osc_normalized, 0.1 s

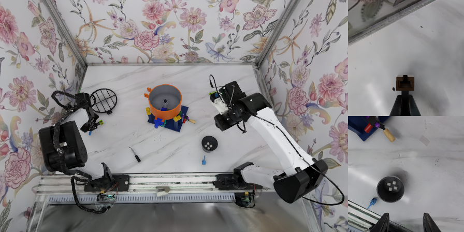R 209 -208 201, 25 11 -96, 49 -87 3, 41. L 288 449 51, 23 43 -87, 87 -49 -1, 8. Camera -159 4 903, 50 -1 -87, -1 -100 0

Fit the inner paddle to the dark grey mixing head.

[-0.100, 0.049, -0.082, 0.000, 0.007, 0.204, 0.11, 0.000, 0.000, 0.000, 0.000, 0.000, 0.000, 1.00]
